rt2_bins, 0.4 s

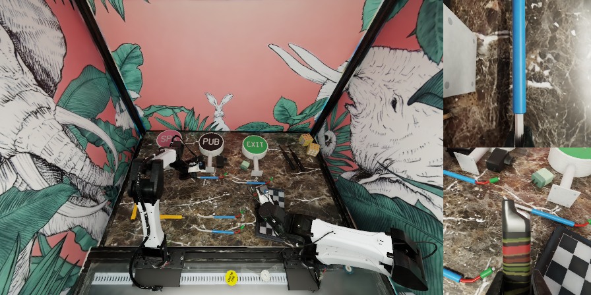R 202 -107 130, 76 29 -58, 35 -94 1, 23. L 382 196 33, 2 -49 -87, -100 3 -3, 6. Camera -118 60 892, 64 -1 -77, 0 -100 1

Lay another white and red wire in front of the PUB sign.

0 128 128 128 129 128 128 205 128 128 127 128 128 128 177
